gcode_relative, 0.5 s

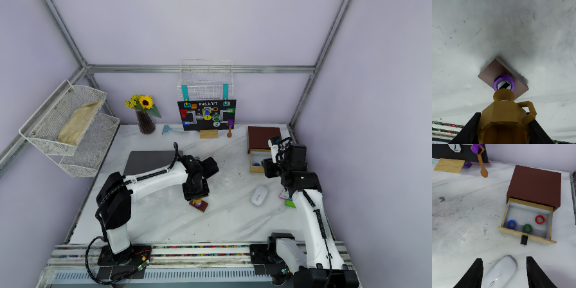R 296 -285 234, 73 15 -67, 20 -98 0, 47. L 208 18 94, 0 -1 -100, 26 -96 1, 44. Camera -130 -54 881, 63 -1 -78, -1 -100 1

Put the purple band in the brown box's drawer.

T1 G91 G1 X0.0 Y0.0 Z0.0 A0.0 B0.0 C0.0 S46.4
T2 G91 G1 X0.2 Y0.0 Z0.1 A0.0 B0.0 C0.0 S0.0
